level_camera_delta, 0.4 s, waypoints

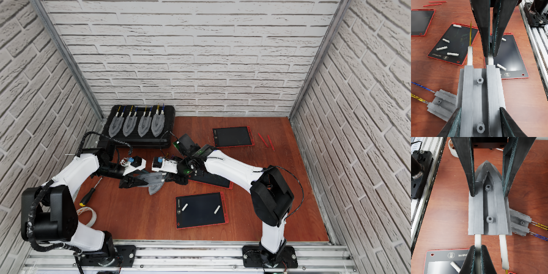R -147 743 383, -69 72 -6, -7 2 100, 5. L -240 755 392, 81 58 5, 7 -1 -100, 42. Camera 910, 1 78 63, 100 -1 0

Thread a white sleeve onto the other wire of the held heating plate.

R499502501501501500513 L501500500500500500458
